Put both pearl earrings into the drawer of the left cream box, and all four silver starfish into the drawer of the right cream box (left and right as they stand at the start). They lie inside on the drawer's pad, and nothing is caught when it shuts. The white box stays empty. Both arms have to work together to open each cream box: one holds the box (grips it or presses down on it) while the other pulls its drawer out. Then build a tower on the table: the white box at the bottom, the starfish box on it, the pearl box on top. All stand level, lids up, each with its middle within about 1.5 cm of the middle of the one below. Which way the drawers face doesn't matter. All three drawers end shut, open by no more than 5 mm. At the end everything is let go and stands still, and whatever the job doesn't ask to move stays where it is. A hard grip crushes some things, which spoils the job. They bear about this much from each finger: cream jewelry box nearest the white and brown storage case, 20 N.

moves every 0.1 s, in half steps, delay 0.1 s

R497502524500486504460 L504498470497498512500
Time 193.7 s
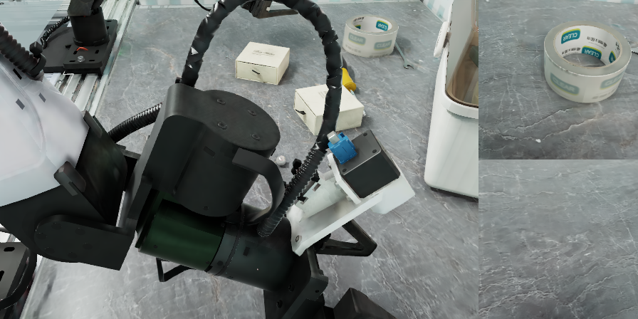C540 R532577299590543496503485401092 L526574458591540512516494401093

R491506548500474506460 L510498440494496526500
R491504550498472506460 L512490441495496524500
R490500566498464506475 L515480443494490526500
R489500576498458506486 L507494446496486534500
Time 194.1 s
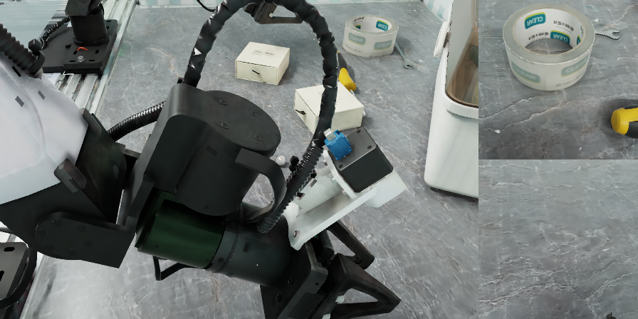C540 R531579303588547505513484402030 L528574447586550508513493401093

R492498564500466506500 L502500464496484530500
R494496568500462506500 L501502454496486532500
R496490574500458504500 L497516452496484540500
R500486564500464502500 L498514466498484534500
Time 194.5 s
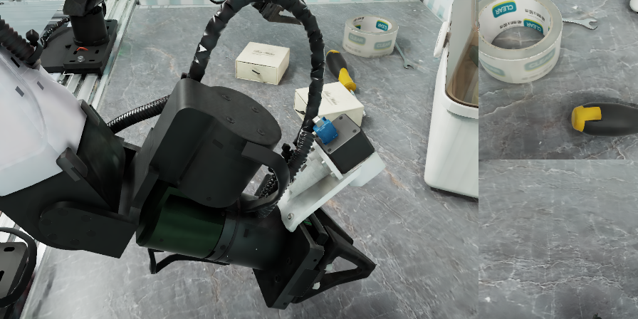C540 R529581312583552520531485406028 L530573437578562509517493402093

R496488572500460502500 L499508454498488534500
R493492578500456506500 L495512454498486536500
R491494592500450508500 L500510438498486542500
R488496595499446510500 L500508426498486542500
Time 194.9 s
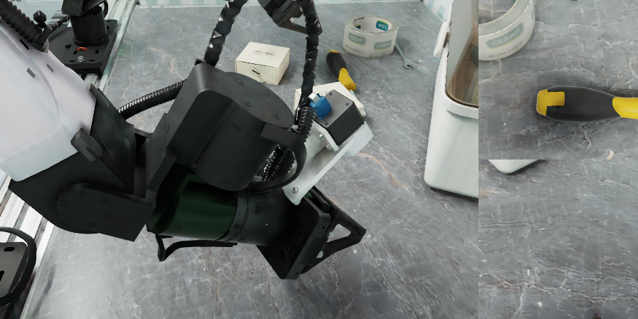C540 R529580323577554535549486414028 L532573426566574508519493402093

R482506597499446512500 L496508434498486542500
R478512595497444514500 L489512441499486544500
R474512595497444514500 L485516445499486544500
R476510595499444514500 L483516441499488546500
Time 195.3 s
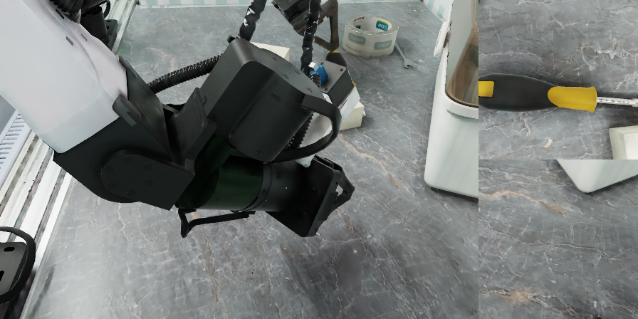C540 R528581336562558552570489429028 L536573414552585508524495403093

R474510595499444514500 L482516437497490546500
R472514593499444514500 L480518437497490546500
R471514586499448514500 L477518445497490544500
R471514576499452514500 L473520454500492540500
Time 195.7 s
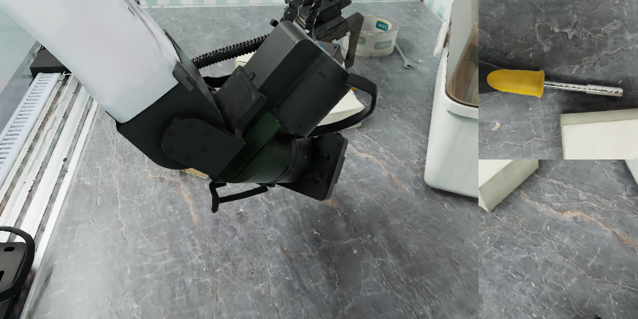C540 R526582348547561564584492447028 L538574403539592507527496404093

R472512564499458512500 L470518466502492534500
R475508543501470510500 L469514484502494526500
R476508537501474510500 L473510488503494522500
R480508533502478508500 L479506491503496520500
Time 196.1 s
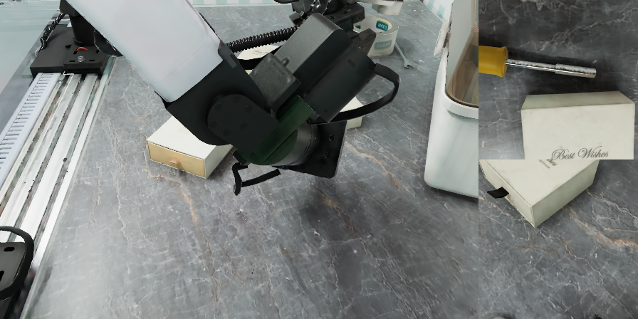C540 R525583357533563570592495462028 L537577396526596506530498405093

R484506537502478508500 L487506485503496516500
R484504533502480506500 L485508487503496514500
R486502531502480506500 L481508489503496514500
R486504529502482508500 L483508489503498514500
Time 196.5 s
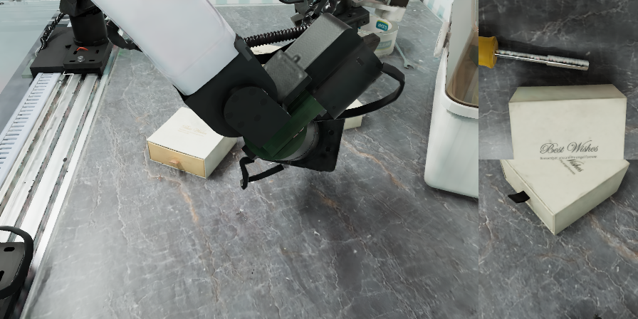C540 R523584360526564572595497469028 L537577394522597506531499405093

R486504529502482508500 L487506489503498514500
R484504527502484508500 L487506491503498512500
R485504521502486506500 L484506495503498512500
R487502515502490506500 L482506501503498510500
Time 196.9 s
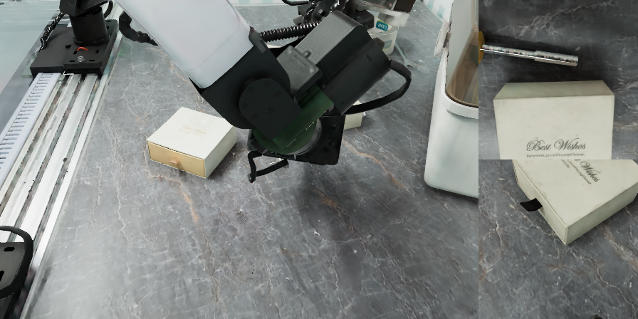C540 R523585363521565573597498474028 L538577392519598505531499405093

R489500511502492504500 L484504501504498508500
R491500512504492504500 L486504501504498506500
R491498512504492504500 L488504503504498506500
R491498512504492504500 L492504502504498504500
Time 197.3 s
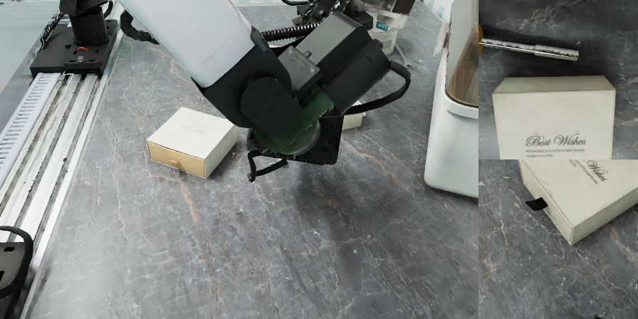C540 R522585364519565574597498476028 L537578392517598505532500405093

R493498510502494504500 L494502502
R494500508
R496502504
hold
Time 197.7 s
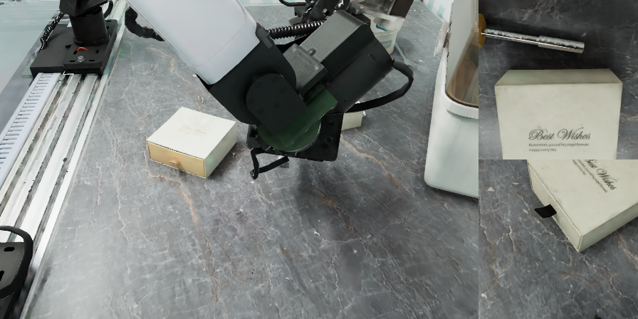C540 R522585365517564575598500478028 L536578392515599506532501405093

hold
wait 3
L504524500500500500500
L506544500500498502500
L504558502
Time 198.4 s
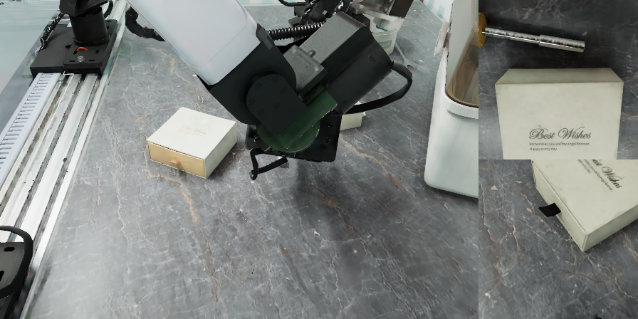C540 R521585365516565575598501479028 L536579392515599506532501405093

L502552504
L502548504
L504540502
L504538502
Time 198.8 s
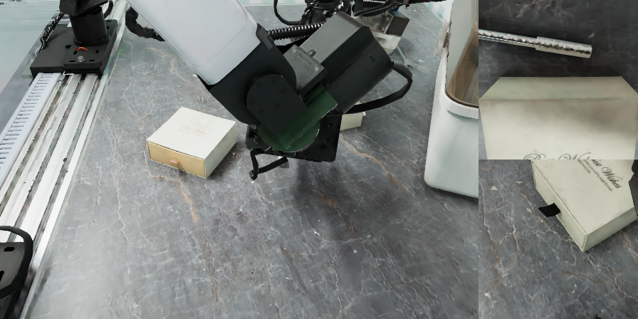C540 R521585365516565575598501479028 L536585392514599507532502405093

L502538504
L502536504
L502534504
L502534504
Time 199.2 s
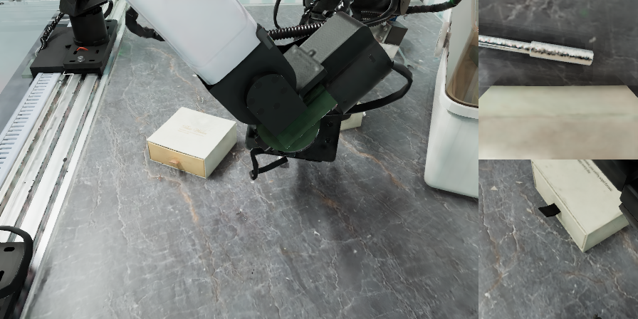C540 R521585365516565575598501479028 L536589392514599507532502405093

L500534504
L498530506
L498524506
L498520506
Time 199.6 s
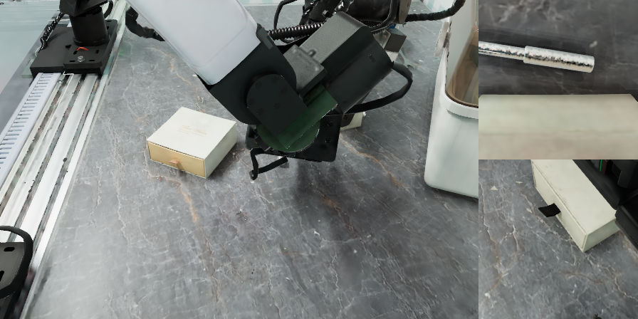C540 R521585365516565575598501479028 L536591392514599507532502405093

L498516506500498504495
L498516506500498504495
L496516506500498504495
L496514504500498504495
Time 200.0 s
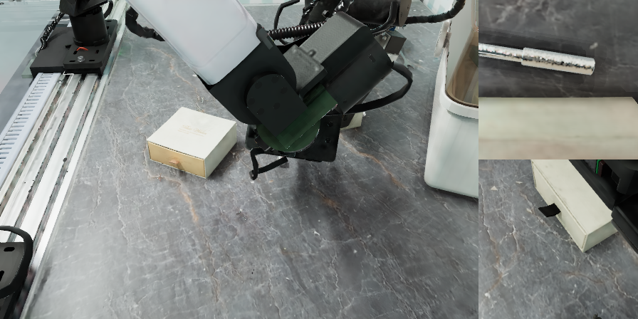C540 R521585365516565575598501479028 L536592392514599507533502406087

L496508502500500502495
L498504500500500502495
L498502500498500500495
L500500500498500500495
